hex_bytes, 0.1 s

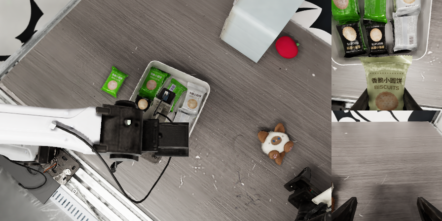R 391 710 -10, 58 49 65, 75 -2 -66, 85. L -38 647 93, 10 98 15, 87 -1 -49, 39. Camera 763, 0 97 24, 100 0 0

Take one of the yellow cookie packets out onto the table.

80080080080080080000074F7FD81A8038087F994B
